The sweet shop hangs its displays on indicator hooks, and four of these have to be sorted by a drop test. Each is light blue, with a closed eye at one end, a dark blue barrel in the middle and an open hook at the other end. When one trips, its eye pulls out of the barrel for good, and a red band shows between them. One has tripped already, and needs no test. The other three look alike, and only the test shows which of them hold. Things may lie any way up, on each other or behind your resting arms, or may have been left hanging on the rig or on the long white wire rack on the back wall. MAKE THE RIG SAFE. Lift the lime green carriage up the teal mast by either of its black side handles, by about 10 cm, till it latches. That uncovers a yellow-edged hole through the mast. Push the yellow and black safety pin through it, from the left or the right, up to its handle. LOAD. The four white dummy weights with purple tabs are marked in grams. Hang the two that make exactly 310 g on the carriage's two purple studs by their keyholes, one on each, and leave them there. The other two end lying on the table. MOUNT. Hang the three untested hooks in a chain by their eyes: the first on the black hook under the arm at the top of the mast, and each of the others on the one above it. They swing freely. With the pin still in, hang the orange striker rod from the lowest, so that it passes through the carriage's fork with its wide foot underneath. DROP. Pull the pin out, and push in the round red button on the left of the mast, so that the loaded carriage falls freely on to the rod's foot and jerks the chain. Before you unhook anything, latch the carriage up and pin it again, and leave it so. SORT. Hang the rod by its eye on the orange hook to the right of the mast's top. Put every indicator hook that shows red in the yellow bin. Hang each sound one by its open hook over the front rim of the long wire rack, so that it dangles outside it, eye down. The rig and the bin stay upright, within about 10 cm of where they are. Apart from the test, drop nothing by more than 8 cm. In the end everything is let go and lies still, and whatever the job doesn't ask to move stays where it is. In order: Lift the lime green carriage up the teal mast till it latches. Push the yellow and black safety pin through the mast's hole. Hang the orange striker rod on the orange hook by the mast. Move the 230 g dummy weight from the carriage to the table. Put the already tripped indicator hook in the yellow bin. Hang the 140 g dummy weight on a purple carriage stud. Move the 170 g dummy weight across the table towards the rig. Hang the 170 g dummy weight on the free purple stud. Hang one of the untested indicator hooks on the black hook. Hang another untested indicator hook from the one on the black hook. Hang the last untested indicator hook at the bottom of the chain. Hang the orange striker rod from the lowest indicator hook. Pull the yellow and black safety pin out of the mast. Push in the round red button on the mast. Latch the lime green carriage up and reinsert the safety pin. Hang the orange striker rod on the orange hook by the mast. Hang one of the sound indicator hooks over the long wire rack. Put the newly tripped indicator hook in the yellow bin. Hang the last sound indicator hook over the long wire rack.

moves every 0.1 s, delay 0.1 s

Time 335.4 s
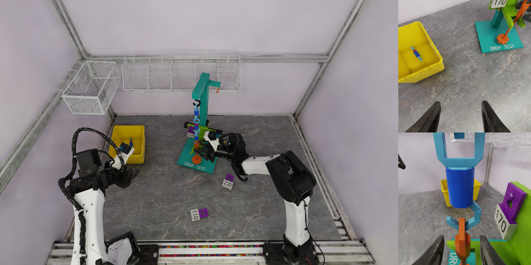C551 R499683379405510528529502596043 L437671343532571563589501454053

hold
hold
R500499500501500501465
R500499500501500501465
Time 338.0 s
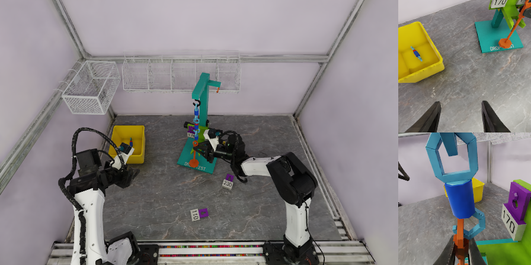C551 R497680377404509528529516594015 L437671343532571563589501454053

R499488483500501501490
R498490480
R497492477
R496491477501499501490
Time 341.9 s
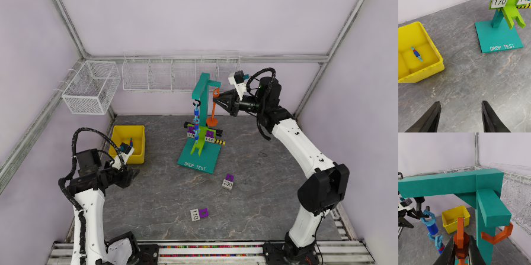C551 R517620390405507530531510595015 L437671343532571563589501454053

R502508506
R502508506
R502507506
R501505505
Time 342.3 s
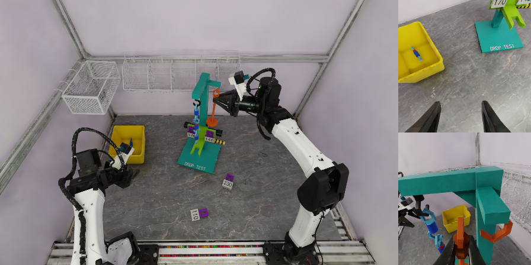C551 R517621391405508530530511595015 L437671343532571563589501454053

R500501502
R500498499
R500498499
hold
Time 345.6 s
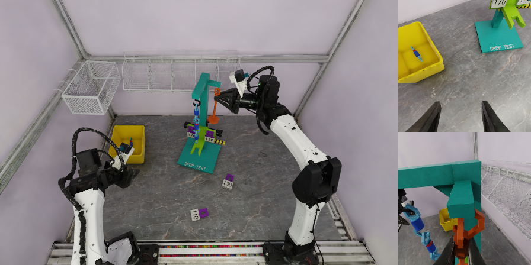C551 R518623397404508528529510595015 L437671343532571563589501454053

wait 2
R500502501
R501505502501499499490
R501506503504498498490
R502507505508497496490
R501507505510497496490
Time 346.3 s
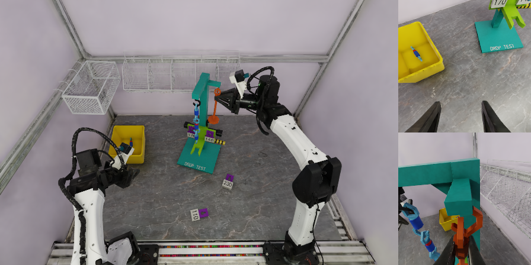C551 R519624397405509529530509595015 L437671343532571563589501454053

R500504505511497496490
R500500501509498498490
R500500500505498499490
R500500500503498499490
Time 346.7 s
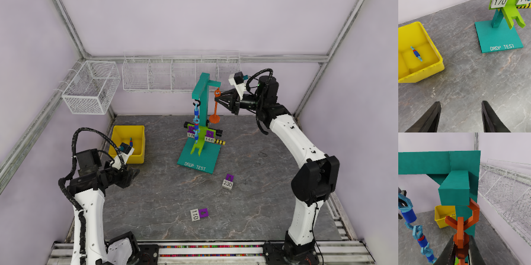C551 R519626398405510528529502596015 L437671343532571563589501454053

R500500500503498499490
R500500500503498499490
hold
hold
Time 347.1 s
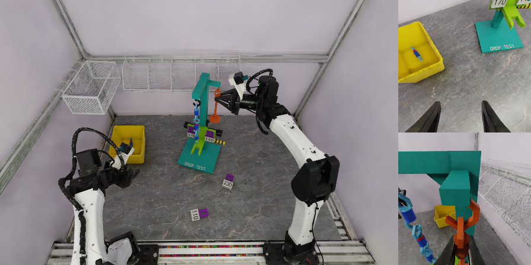C551 R519626398405510529529501596015 L437671343532571563589501454053

hold
hold
hold
hold
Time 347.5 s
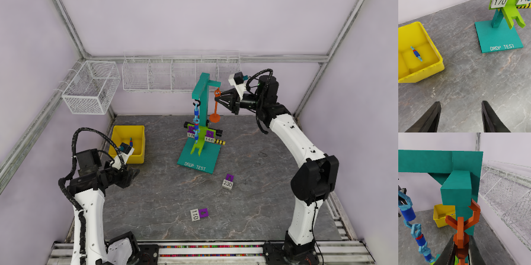C551 R519626399404510528528499596015 L437671343532571563589501454053

hold
hold
R499500499499500501527 L501499501
R499500499499500501527 L502499502
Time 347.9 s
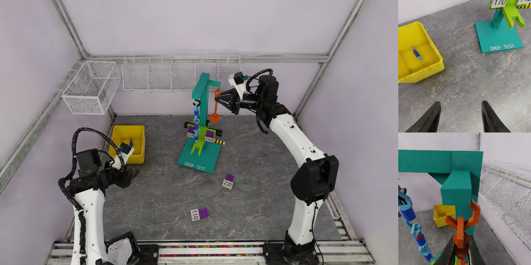C551 R519626398404510527527499596021 L437671343532571563589501454053

R510499495500499500520 L502499502
R520498492 L500499502
R530498487502500500500
R536494480505502500500
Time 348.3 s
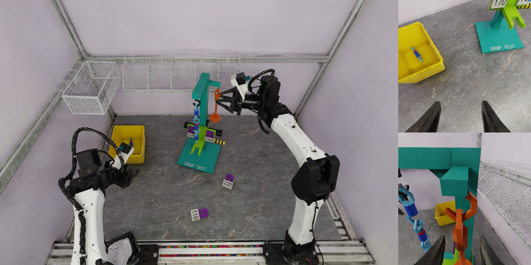C551 R522627399404510526526501596041 L436671343532570564589501454053

R521497466509503500500
R505501456513503501500
R483517454512503502500
R468530459512504504500
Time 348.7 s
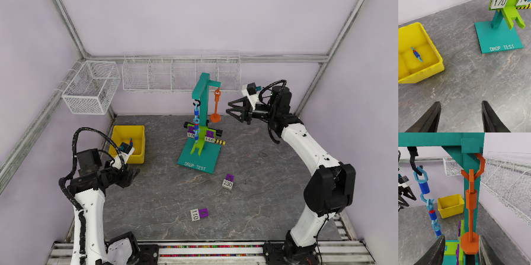C551 R530635387405511528529500596041 L437671343532570563589501454053

R458541469509505504500
R456545479506506505500
R462535491505506505500
R467530499505506505500
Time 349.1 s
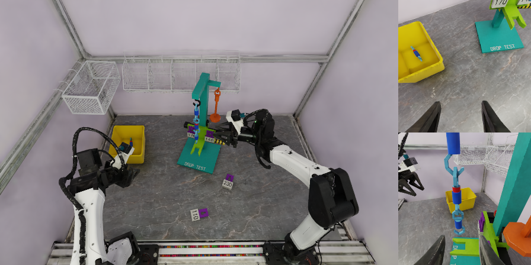C551 R515654375404511526526500597041 L437671343531571563589501455053

R476527505502505503500
R482525504499504502500
R490511503500504502500
R494503501501504502500
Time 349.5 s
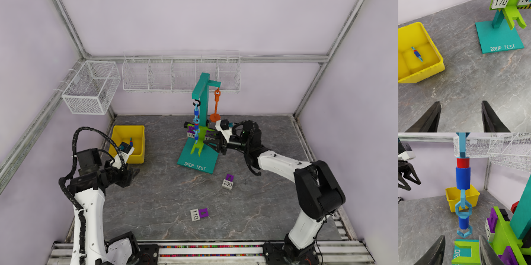C551 R509664377404511526527501596041 L437671344531571564589501455053

R497499500502504501500
R497499499501503501500
R498500499
R498500498
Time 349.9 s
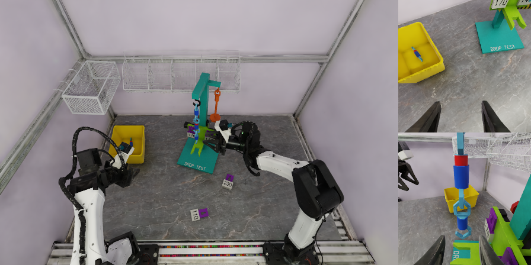C551 R508663377404510528528501596041 L437671344531571564589501455053

R498500499
R499498499
R500496500
R501497500
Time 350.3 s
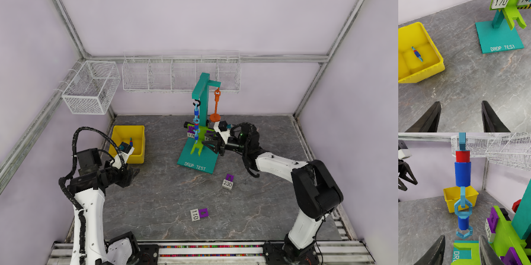C551 R508664377405510529529501596041 L437671344531571564589501455053

R500497499
R500497499
R500497499
R493498501
R488498503
R487498504
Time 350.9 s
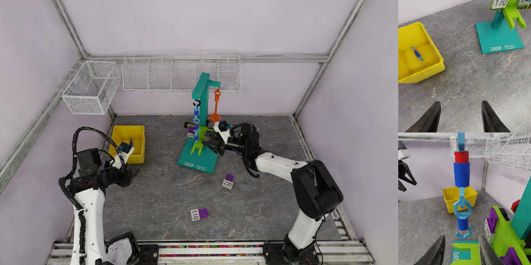C551 R507664376405510530530501595041 L437671344531571564589501455053

R487498508
R488501511
R488504511499501499500
R490504509
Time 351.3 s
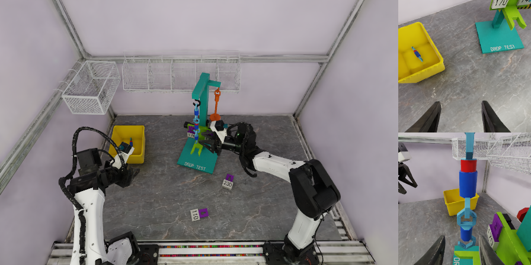C551 R503663377405509529529500596041 L437671344531571564589501455053

R491504508
R491505508
R489507509
R489507508
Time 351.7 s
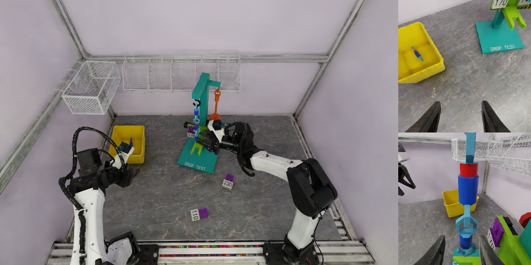C551 R501663378405508529529499596041 L437671344531571564589501455053

R492506508
R495505507
R497505507
R497506506
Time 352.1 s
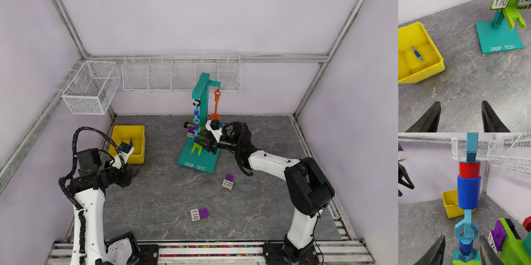C551 R500663378405509529529499596041 L437671344531571564589501455053

R497506506
R498505505
R499504503
hold
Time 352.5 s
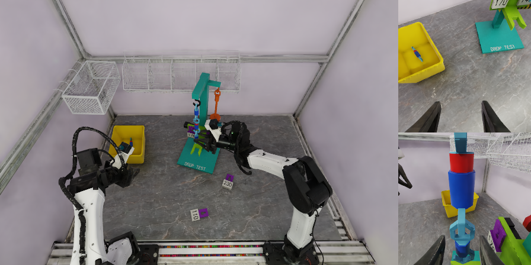C551 R499664379405510530530501595041 L437671344531571564589501455053

hold
hold
R500499500500500500467
R500500500500500500467
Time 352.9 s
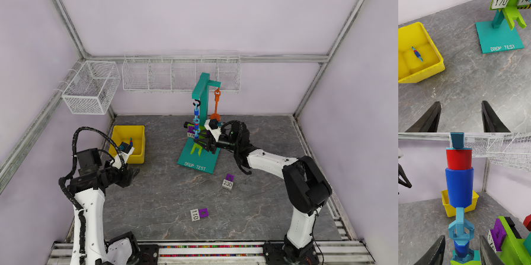C551 R499664380405510529530501595026 L437671344531571564589501455053

R500500500500500500482
R500499500500500500493
R500499500500500501493
R500498500500500501494
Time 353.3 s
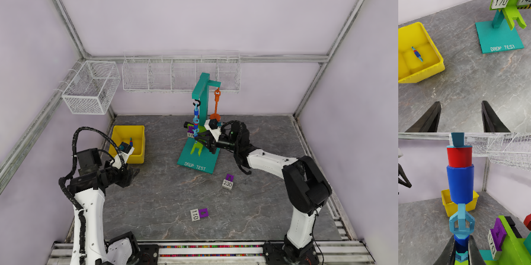C551 R499665380405511529530501595015 L437671344531571564589501455053

hold
hold
hold
hold
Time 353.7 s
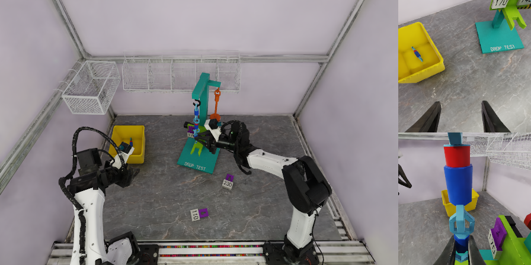C551 R499665380405511529530502595015 L437671344531571564589501455053

hold
hold
hold
hold
hold
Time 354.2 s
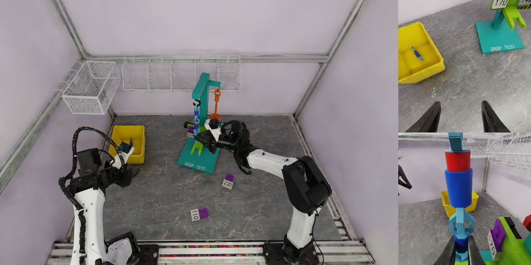C551 R499664380405510530530501595015 L437671344531571564589501455053

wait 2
R501491499506500508490
R501481499512500517490
R502484497514500521490
R504489496512500522490
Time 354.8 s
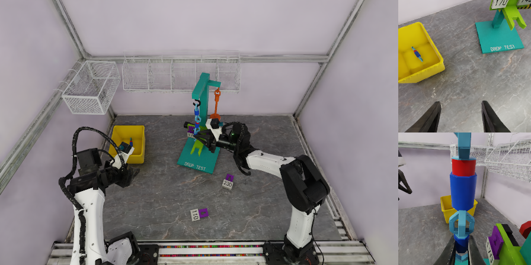C551 R499662380405497530530497595015 L437671344531571564589501455053

R502492495510500522490
R501492496508500523490
R498497497504500517490
R496501499501500510490
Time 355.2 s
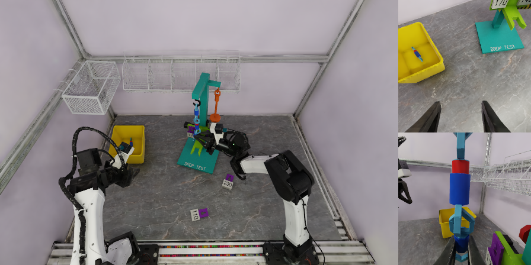C551 R498663381406480529530496595015 L437671344531571564589501455053

R496494500500501505490
R496490502500501503490
R495490503
R495492503
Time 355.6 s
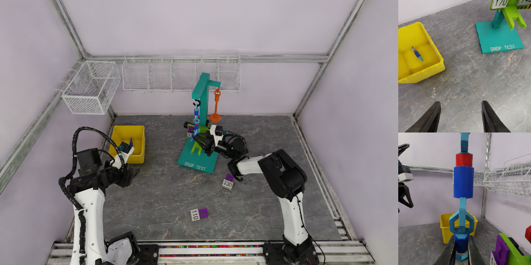C551 R497663380408474528530497595015 L437671344531571564589501455053

R494494504
R493495504
R491496505498502499490
R489498506498502499490
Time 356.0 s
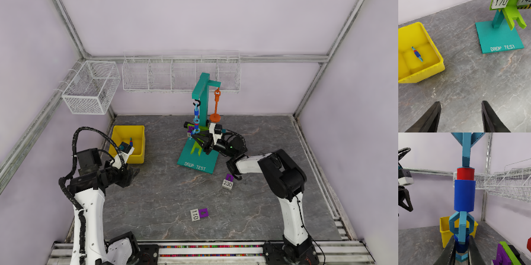C551 R496661381408473527529496595015 L437671344531571564589501455053

R489501506
R490505506
R493509505498502499490
R495511505497502498490
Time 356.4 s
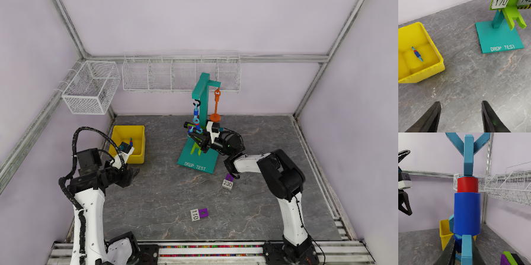C551 R493659381408472527529496596015 L437671344531571564589501455053

R497508504498502498490
R498505504
R498504504
R498504503
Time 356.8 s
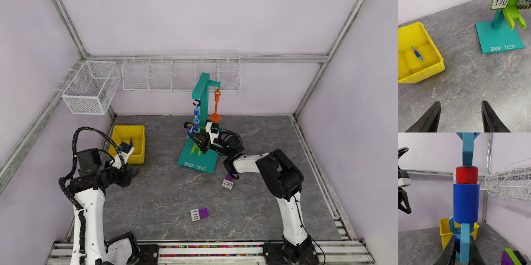C551 R492660381408473528529497596015 L437671344531571564589501455053

R498504503
R499503502
R499502501
hold
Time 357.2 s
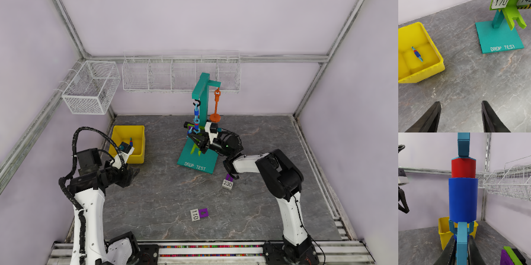C551 R492661382408474529531497595015 L437671344531571564589501455053

hold
hold
hold
R502513500499500495490
R504526501498500490490
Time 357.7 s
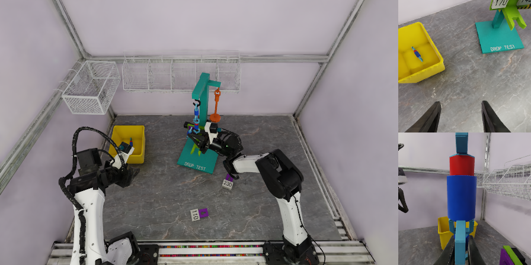C551 R492662382408475529531497595015 L437671344531571564589501455053

R508533498497499487490
R513536494496498486490
R524525488498498490490
R536508486502498495490
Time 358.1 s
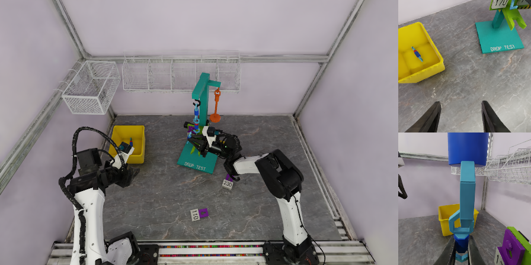C551 R492671382406486530530498595015 L437671344531571564589501455053

R544491483511500497490
R546478480519500498490
R548469476531501495490
R549465475540502492490
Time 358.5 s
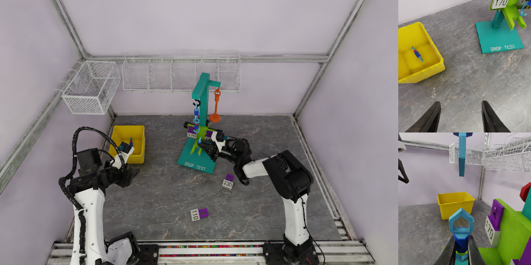C551 R506675378406491532533489594015 L437671344531571564589501455053

R548463480545504490490
R546464485546504489490
R541467492546504488490
R538471497545505488490
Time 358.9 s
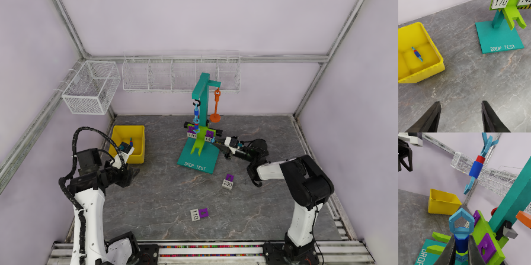C551 R519666376407488533535454582015 L437671344531571564589501455053

R534474504544505488490
R531474509544505487490
R527470516545505487490
R525469521545505487490
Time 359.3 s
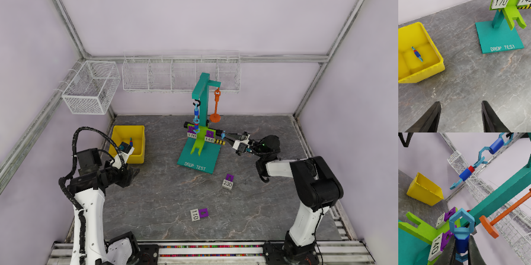C551 R530659380407486535532422553015 L437671344531571564589501455053

R522475526543506487490
R520485531540506487490
R517490535539506486490
R516490537539507486490
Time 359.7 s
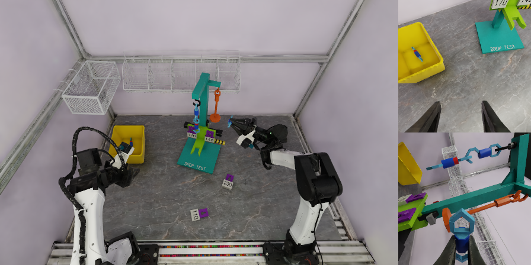C551 R536649390408481534524404511015 L437671344531571564589501455053

R515488539539507486490
R515489540538507487490
R514492542537507487490
R514495543536508487490
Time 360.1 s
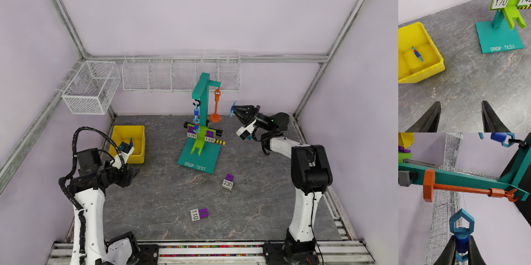C551 R540642405408477532510408463015 L437671344531571564589501455053

R513496540533507487490
R512496538530507488490
R511500532524506491490
R510504529518505493490
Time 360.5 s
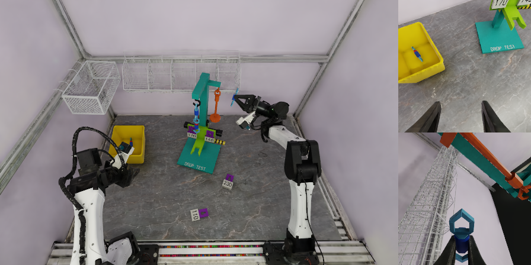C551 R542638417408475530498426432015 L437671344531571564589501455053

R509512522509503495490
R508516519503501497490
R507514512
R507510507
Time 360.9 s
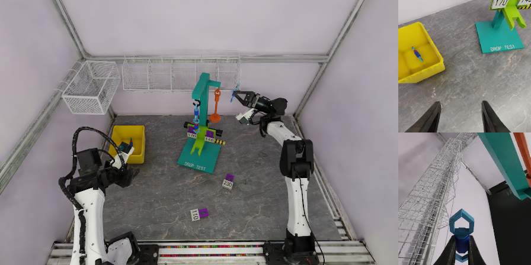C551 R543640422408475530494433426015 L437671344531571564589501455053

R507506503497500499490
R507503502
R507503502
R507503502
R507503502
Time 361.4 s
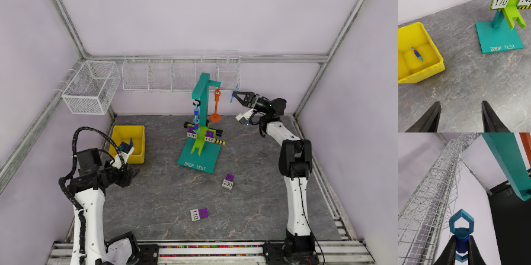C551 R543641423408476530494433426015 L437671344531571564589501455053

R505502501
R502501500
R499501500
hold
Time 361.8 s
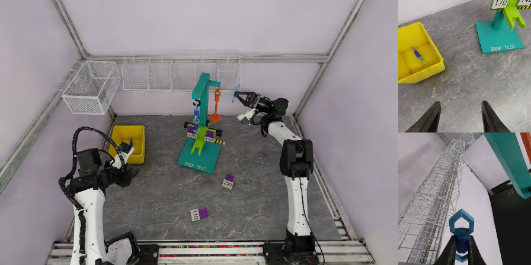C551 R545642424408476530493432427015 L437671344531571564589501455053

hold
hold
R499503503
R499506506
